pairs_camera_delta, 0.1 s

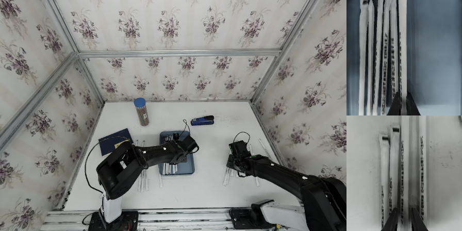R 332 262 791, 16 29 94, 92 30 -25, 16. L 13 226 811, -3 28 96, 100 -2 3, 7. Camera 789, 0 -65 -76

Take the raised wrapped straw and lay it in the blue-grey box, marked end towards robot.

R: position x=-1 y=+3 z=+2 rotation rx=-0.8 ry=-0.2 rz=+0.1 grip=+1 | L: position x=-1 y=+1 z=+1 rotation rx=-0.4 ry=+0.2 rz=+0.0 grip=-2
